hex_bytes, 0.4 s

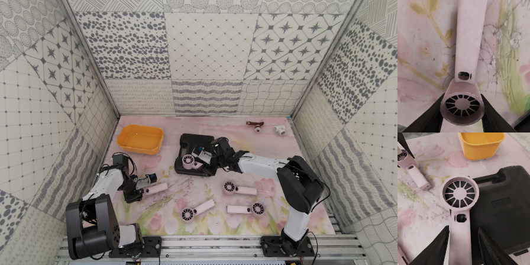R 19 799 450, -65 72 25, 36 0 93, 48. L -275 842 327, 12 99 9, 41 3 -91, 57. Camera 886, 1 77 64, 100 -1 0

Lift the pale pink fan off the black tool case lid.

7FC8017FE7F47FC7F7D2A8097EE80181B80E80420A
